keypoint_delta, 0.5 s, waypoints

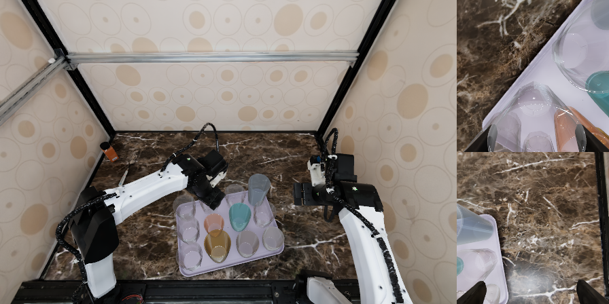R 270 598 324, -1 87 50, 100 0 1, 93. L -69 688 353, 13 98 16, 80 -1 -61, 83. Camera 798, 0 77 64, 100 -1 0

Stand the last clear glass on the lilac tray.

R500500499496500498504500498 L498497494501498511507498505
